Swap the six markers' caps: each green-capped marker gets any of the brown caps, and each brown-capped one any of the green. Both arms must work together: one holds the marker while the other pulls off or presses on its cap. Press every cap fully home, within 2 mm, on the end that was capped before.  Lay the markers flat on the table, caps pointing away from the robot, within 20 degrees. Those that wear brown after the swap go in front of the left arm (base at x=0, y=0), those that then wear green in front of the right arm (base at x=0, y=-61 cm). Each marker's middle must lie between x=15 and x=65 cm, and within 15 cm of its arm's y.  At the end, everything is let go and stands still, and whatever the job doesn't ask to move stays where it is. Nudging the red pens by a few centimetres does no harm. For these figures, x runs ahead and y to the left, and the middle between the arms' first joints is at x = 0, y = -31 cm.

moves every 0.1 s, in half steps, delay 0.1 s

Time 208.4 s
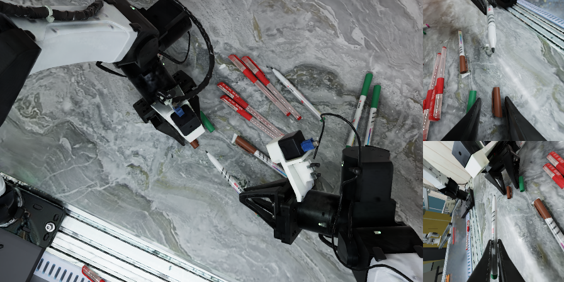C582 R514672255416551521554570546009 L493688280549563440421503438037

L493506487
L494504491
L495504497
L496504499
L496504499
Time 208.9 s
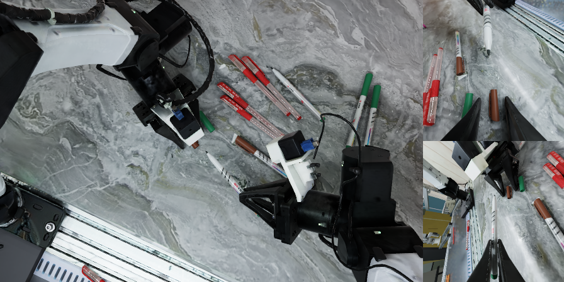C582 R514672255416551520554570546009 L493688279549562439421502439037

L496504499
L496504499
L496504499
L496504499
L496504499
L496504499
L496502499
L496502499
L496502499502500502462
L498502500500500502462
L496502501500500502484
L498502502500498502488
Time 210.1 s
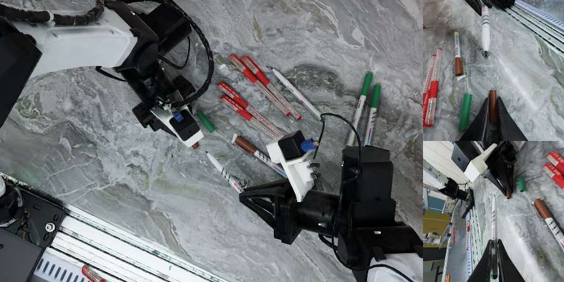C582 R514672255416551520554570546009 L493688278549562439421502439013

L498502502500498502488
L498502502500500502488
hold
hold
L504478509507500495490
L511456514514500487490
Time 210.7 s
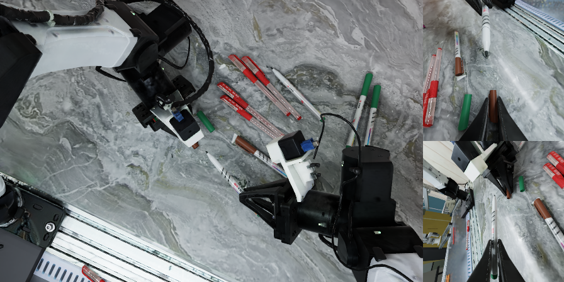C582 R514672255416551520554570546009 L493688278549563439421502439013

L514444518517500484490
L521432516514500479490
L518424511511496471490
L513420504510492468490
L506422497509490464490
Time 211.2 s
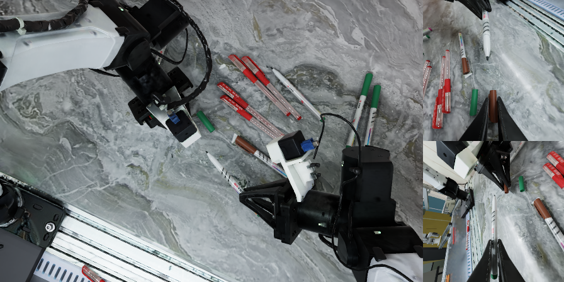C582 R514672255416551521554570546009 L492683280549568446421510440013

L507424497513490459490
L518438501507492464490
L531450502502494469490
L541458502499496474490
L542460494497498476490
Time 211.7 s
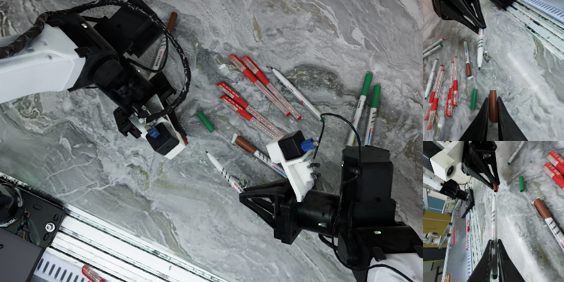C582 R514672255416551521554570546009 L489678278557568454425520437013

L537460493497500476490
L534458496497502476490
L529458503497502476490
L527458503497502476490
L527458501497502476490
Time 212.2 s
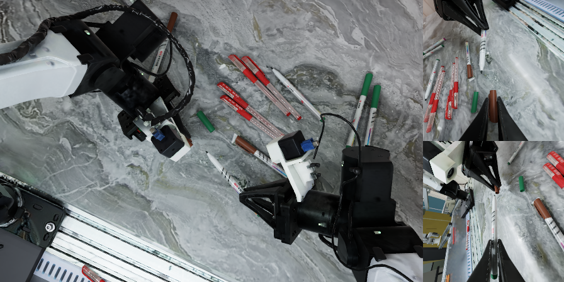C582 R514672255416551521554570546009 L491678277558568455426520436013

L527458501497502476490
L524460499498502478490
L520468496495502483490
L513478495496502489490
L507486497495502493490
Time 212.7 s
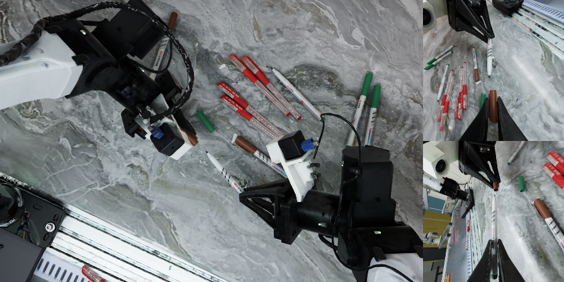C582 R514672255416551521554570546009 L493674277563563455428527436013

L506492499
L504494501
L503498504
hold
hold
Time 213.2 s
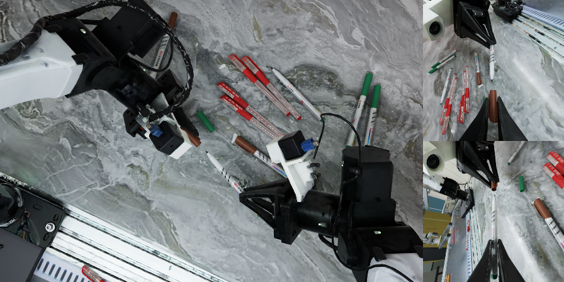C582 R514672255416551521554570546009 L494672277565560453428528436013

L498504500
L498504498
L498504498
L496504499
L496504501
L498504500
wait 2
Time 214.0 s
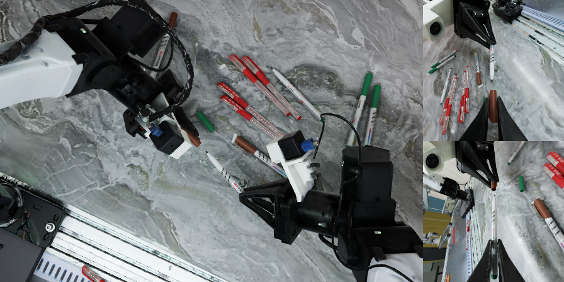C582 R514672255416551521554570546009 L494672277564561453428527436013

hold
L504504497
L509504494
L515504491
L519504490
L514504497
L509506502
L505506505
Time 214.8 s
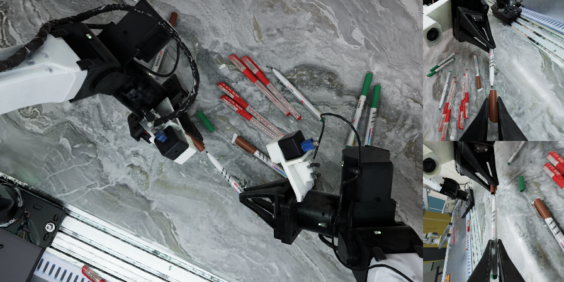C582 R514672255416551521554570546009 L496672275564560452427527437013

L505506503
L505506503
L503506504
L502506502
L502504500
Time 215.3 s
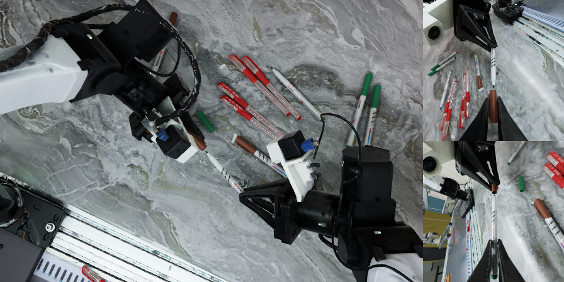C582 R514672255416551521554570546009 L497672276564561453428527436013

hold
hold
L498502498
L498502498
L496502499
L496502499
L498502498
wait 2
L499502494500502500490
L500502490
L502502487500504500490
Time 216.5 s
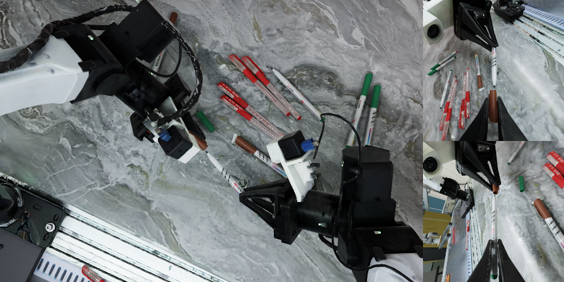C582 R514672255416551521554570546009 L497673275564561453428527436013

L503500485500506500490
L504498489
L503498493
L508498490500496498490
L512498488500490498490
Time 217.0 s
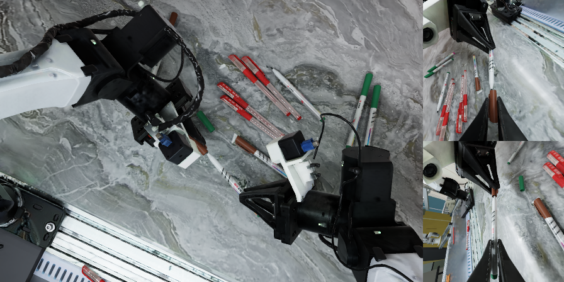C582 R514672255416551520554570546009 L497673274563561452427527437013

L515498483500490498490
R499496506 L517492482500492498490
R500492508 L519488484502494498490
R498492509 L519490484
R498490511506498501492 L515490485
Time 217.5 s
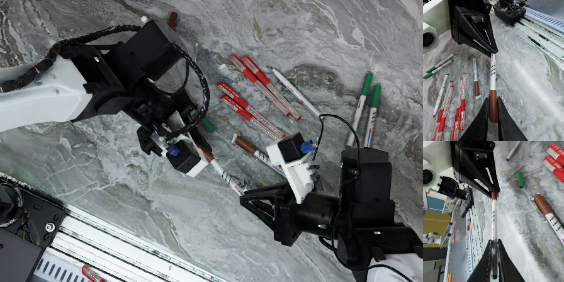C582 R514673254417552520555571544009 L500674270565560454429527435013

R498490511506498501492 L511488486500498498490
R497486515509498502492 L509486484497500496490
R496482519513498504492 L508482480497502494490
R495474529521498504492 L513474471494508491490
R493468540527498505492 L517466460491512485490
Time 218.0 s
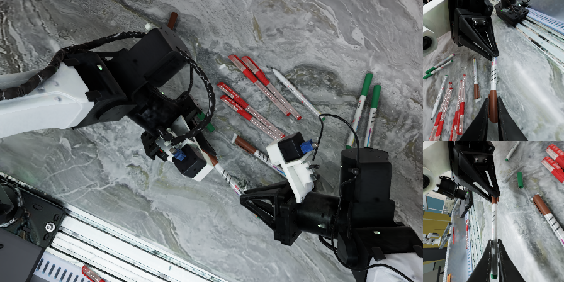C582 R514673254417552520555571544009 L501674269566560455430526433013

R491458551536496505492 L521460451488516482490
R491450561542496506492 L523454441486520478490
R489444569548496507492 L526448434483524477490
R488436578554496508492 L527442430481526473490
R488430586558496507492 L528436423478528472490
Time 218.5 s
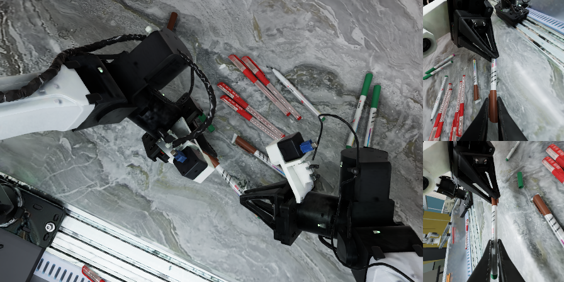C582 R514673254417552520555570545009 L502674269566560455430526433013

R487424592563496508492 L531432417476532470490
R486424588560496507492 L529434417474532470490
R488424586558496507492 L525434420474530472490
R491434571548498505492 L518444435479524477490
R493444558540498505492 L514452446482520481490
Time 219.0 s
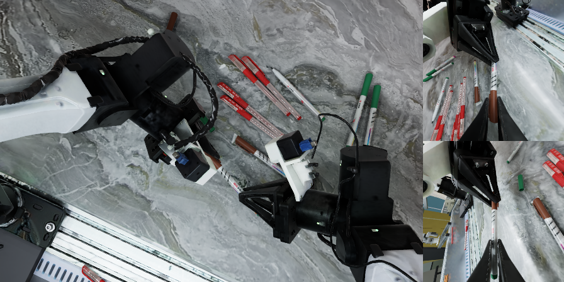C582 R514673255416551520554570547009 L503674268566560455430527434013

R495454546531500504492 L511460459487516484490
R496464533523500502492 L507468470490512488490
R498472521515500501492 L503476481495508493490
R500480510506500501492 L500484488497504496490
R501484504502502500492 L497488494500502500490
R502488498498502500492 L496492501502500502490
R503492493494502499492 L495494505504498501490
R502494491494502499492 L493496507505498503490
R502496489492500500492 L494498509505496505490
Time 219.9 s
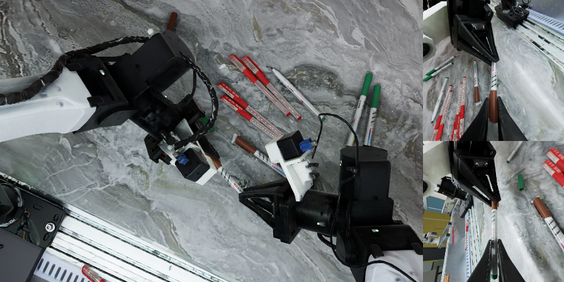C582 R514673255417551520554570546009 L503674268566560455430527434013

R502498487492500500492 L494500509507496505490
R501494494496500499492 L496494501505498503490
R498488500502500500492 L499490496502502500490
R498488500 L499490496
R500488502 L498490500
R500488502 L498490500
R500488502 L498490500
R500488502 L498490500
R500488502 L498490500
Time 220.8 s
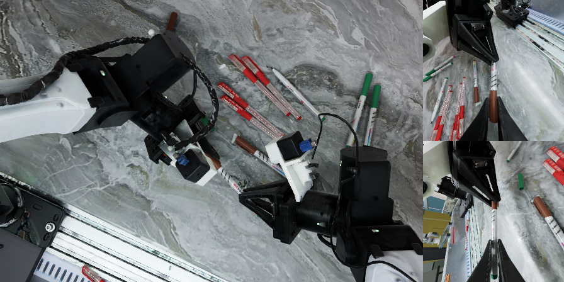C582 R514673255417551520554571546009 L503674268566560455430527434013

R500490502 L498490500
R500492502 L498494498
R500496502
hold
hold
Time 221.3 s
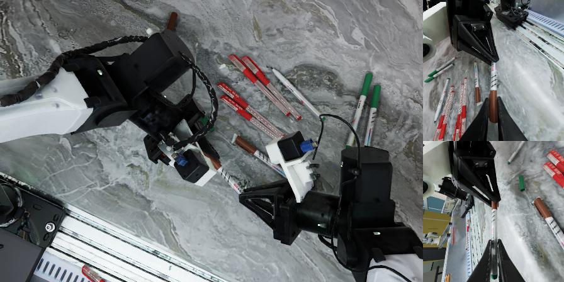C582 R514672255417551520554570546009 L503673268566560455430528434013

hold
hold
L500502502500498500518
L500502502500498500518
L500502502500498500515
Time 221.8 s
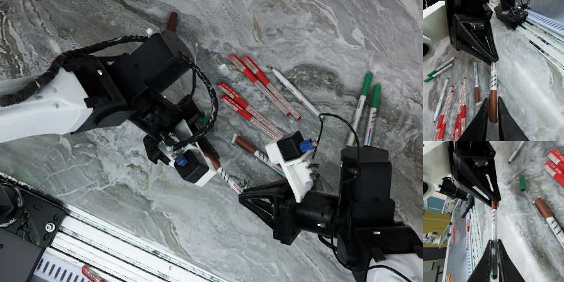C582 R513671255417551520554570546009 L502673268565561455430526434021

R502504498 L504496501
R501506496 L506494501
R501506496 L504494501
R499504496 L493482516501504496500
R499504496 L480470532501506496500
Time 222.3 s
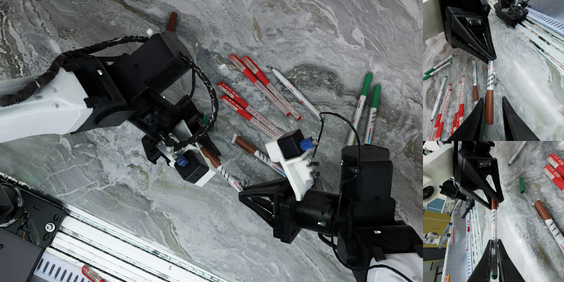C582 R513671255417551521554570547009 L502674268565562455430526434029

R499504496 L466456547500508498500
R501504496 L460444557499510496500
R491504508499506496492 L453442554499502496500
R481502520498512492492 L444448547495492497500
R475500529500516490492 L441452542494484499500
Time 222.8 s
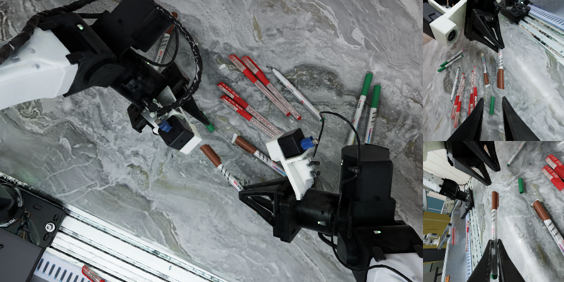C582 R513671257418552522556569546009 L494666281566563459432528432029

R469498541502522487492 L446448547495480497500
R467496551503528485492 L449446551495478497500
R465494560505532483492 L450444556495478495500
R478490553506528487492 L467456539495484495500
R479486563508530486492 L466456537497484494500
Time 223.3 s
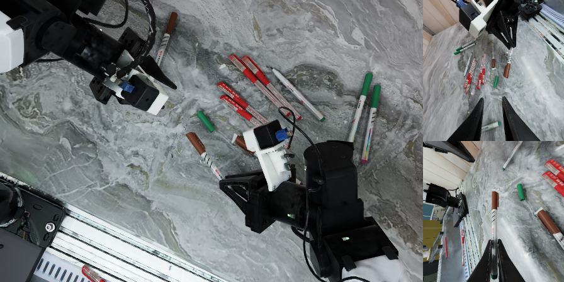C582 R506672261425559529565564540009 L485660292572563470444528422029

R477486570508532486492 L463454540495482495500
R465488572507532484492 L456444555497478494500
R475494560506526487492 L468450545499484494500
R477498561503530485492 L467452539497484494500
R476500564505532483492 L463454540497482494500
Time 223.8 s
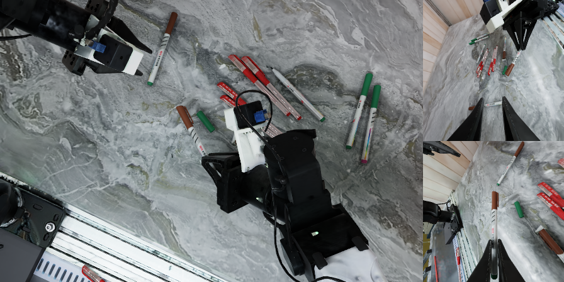C582 R499670270436565541577556531009 L477653303576563481456528414029

R466500568505534483492 L453446554497476494500
R478502553503528485492 L465452541499482494500
R482506554503532485492 L467452539499482494500
R479510559503534481492 L463452542497480494500
R467512563504534479492 L456446555497476494500
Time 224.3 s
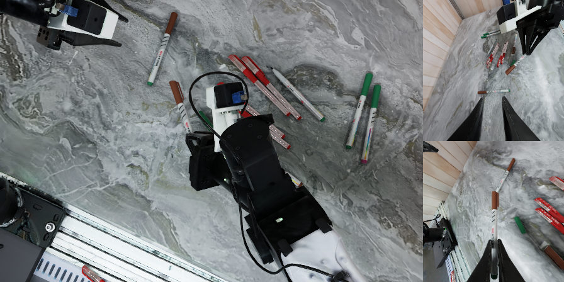C582 R493669279447568550584549523009 L469648312578562493469528409029

R463514570504538477492 L459448553497476494500
R463520574505544475492 L466458543495480493500
R477520561504540477492 L477474527491486494500
R479526561504542477492 L489484514491492496500
R479530563503544473492 L499490504491496496500
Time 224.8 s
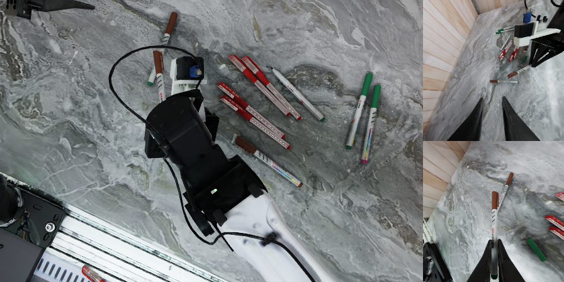C582 R482671291465572560592538508009 L461640322579562506482532407029

R482526556504538477492 L500494502491498496500
R480530553503538475492 L500494502491500496500
R483534550503540473492 L502494502493500495500
R479534559505542473492 L501494504493500495500
R480538553503540473492 L500496502495500495500
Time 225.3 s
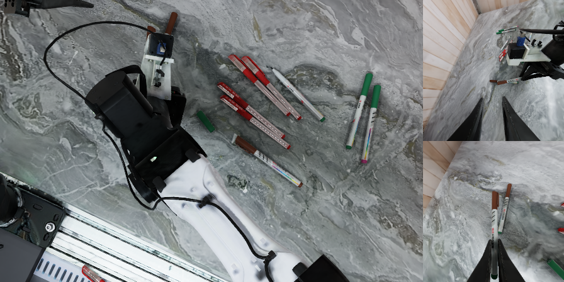C582 R472674304488572568596526489009 L461640322579561505483529406029

R489540541501538471492 L500496502
R497538535501536471492
R509532517499528476492
R517542505500522478492
R520548500499516482492
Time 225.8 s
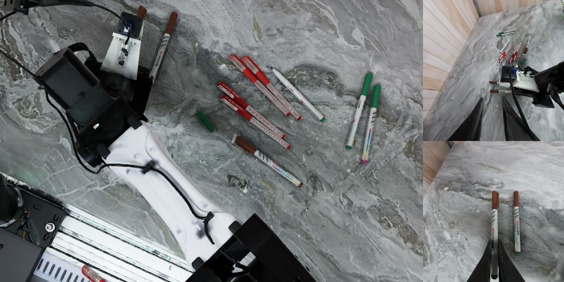C582 R467678312505572569595518474009 L461639322580560504484528405029

R513546506501514485492
R511546502502510487492
R510538500502508489492
R508532500502506491492
R506534501502506491492
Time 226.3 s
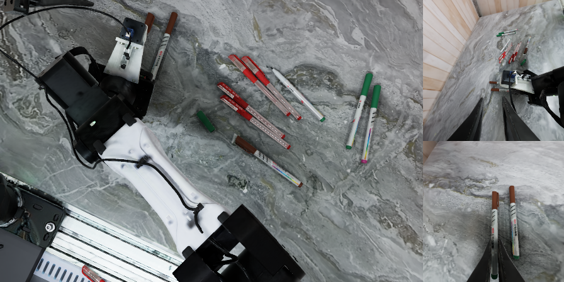C582 R468683312510572568595514471009 L461639322580560503484527405029

R506536501502506491492
R506536501503506493492
R504528501505506493492
R504520501505504495492
R504518501505504493492
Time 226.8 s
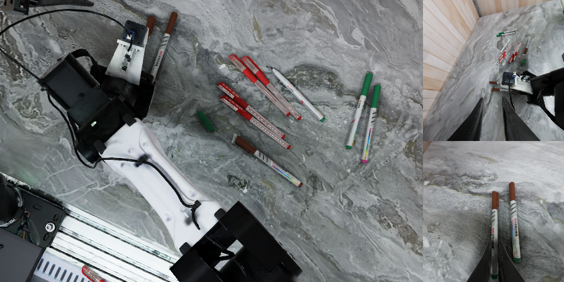C582 R468685312511573568595514470009 L461639322580560503484527405029

R506520499503504493492
R507520497502504491492
R507520497502504491492
R507520497502504491492
R507520497501504494492
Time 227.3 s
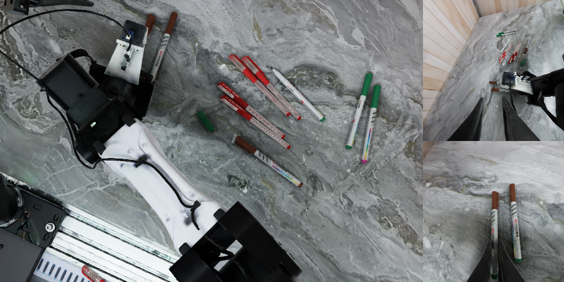C582 R468685312511572569594514470009 L461639322580560503484527405029

R508520498501504494492
R506520499501502494492
R504512499
R502504498
R502504498
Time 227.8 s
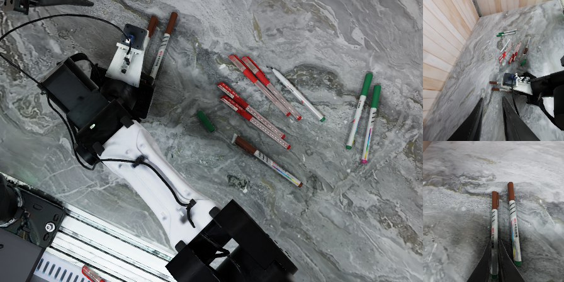C582 R468687312514571570594512469009 L461639322580560503484527405029

R502504498
R502504498
R502504498
R502504498
R502504498
R502504498
R502504498
